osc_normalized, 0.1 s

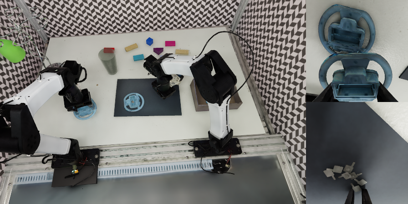R 270 -98 21, -3 -2 -100, -82 -57 4, 9. L 211 271 77, -1 0 -100, 26 -97 0, 59. Camera -182 -31 836, 46 -1 -89, -7 -100 -2

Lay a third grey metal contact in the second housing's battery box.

[-0.005, 0.059, 0.046, -0.004, 0.005, 0.015, 0.94, 0.000, 0.000, 0.000, 0.000, 0.000, 0.000, -0.13]
